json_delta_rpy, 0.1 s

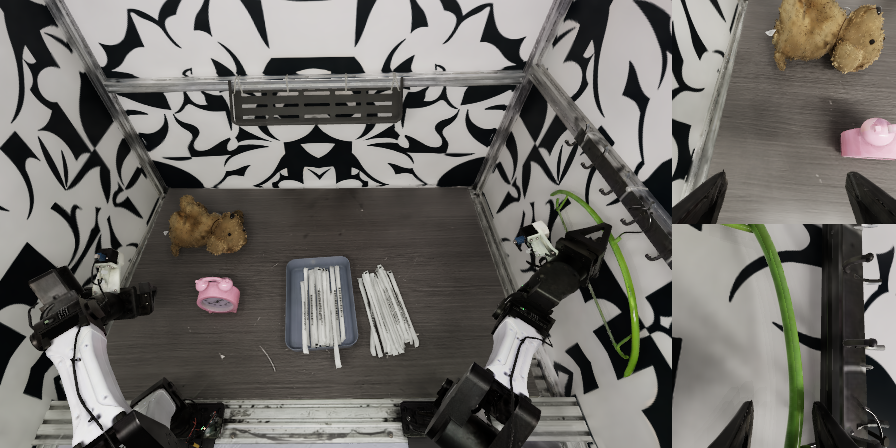R 251 -574 364, 55 -78 28, 5 37 93, 40. L 229 412 187, 69 6 -72, 9 -100 1, 83. Camera -144 -61 894, 63 0 -78, 0 -100 -1

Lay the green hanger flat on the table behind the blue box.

{"right": {"position": {"x": 0.8, "y": -2.0, "z": 0.6}, "rotation": {"roll": -0.2, "pitch": -0.2, "yaw": -0.1}, "grip": 0.47}, "left": {"grip": 1.00}}
